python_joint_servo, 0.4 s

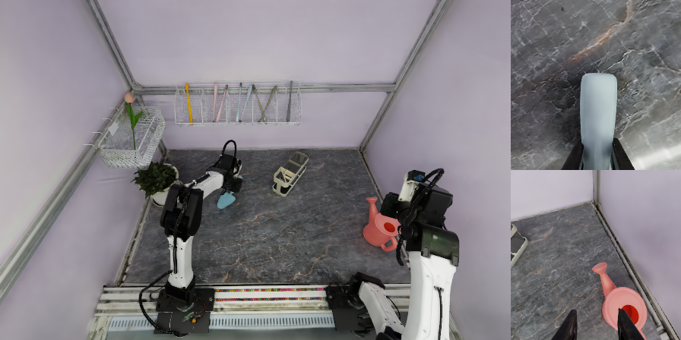R joints -20 46 66 -56 1 -1, 230 -393 301, 76 -29 -58, -36 -93 0, 35. L joints -17 119 85 -28 2 3, 474 150 36, 42 -17 -89, -36 -93 1, 23. Camera -114 54 884, 63 -1 -78, -1 -100 0
right.servo_j([-0.357, 0.808, 1.155, -0.969, 0.014, -0.011])
right.gripper.move(0.035)
left.servo_j([-0.304, 2.085, 1.485, -0.488, 0.032, 0.056])
left.gripper.move(0.023)

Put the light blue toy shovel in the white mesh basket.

right.gripper.move(0.036)
left.servo_j([-0.305, 2.035, 1.515, -0.537, 0.026, 0.048])
left.gripper.move(0.000)
